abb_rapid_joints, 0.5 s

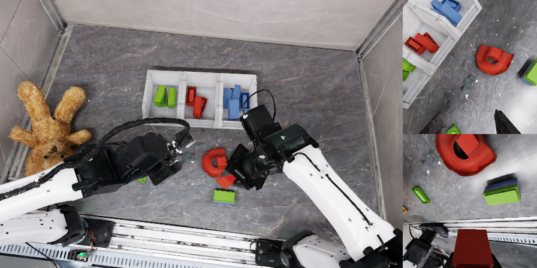R joints 34 78 62 -66 -26 65, 167 -105 159, -14 45 -88, -51 -80 -33, 31. L joints -57 68 51 -34 -11 1, 204 45 179, 49 -43 -76, -77 -61 -16, 54. Camera -28 -41 878, 39 3 -92, 11 -99 2
T_ROB_R: MoveAbsJ [34.2,78.0,62.5,-65.7,-26.4,64.5], vmax, fine, tool0;
T_ROB_R: g_MoveTo 31.0;
T_ROB_L: MoveAbsJ [-56.6,67.6,51.1,-33.7,-10.8,1.5], vmax, fine, tool0;
T_ROB_L: g_MoveTo 53.8;

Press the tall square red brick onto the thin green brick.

T_ROB_R: MoveAbsJ [53.8,86.0,59.5,-63.5,0.2,53.9], vmax, fine, tool0;
T_ROB_R: g_MoveTo 18.8;
T_ROB_L: MoveAbsJ [-38.2,84.9,54.0,-57.7,-0.3,-25.5], vmax, fine, tool0;
T_ROB_L: g_MoveTo 56.0;
